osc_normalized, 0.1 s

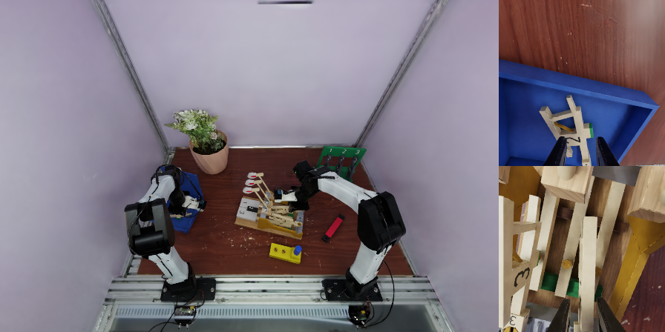R 306 -105 82, -4 36 -93, 100 1 -3, 22. L 298 373 69, -1 0 -100, -99 10 1, 24. Camera -123 67 884, 64 1 -77, 0 -100 -1

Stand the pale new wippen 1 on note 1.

[0.002, -0.001, -0.001, 0.000, 0.000, 0.000, 0.48, 0.000, 0.000, 0.000, 0.000, 0.000, 0.000, 0.44]
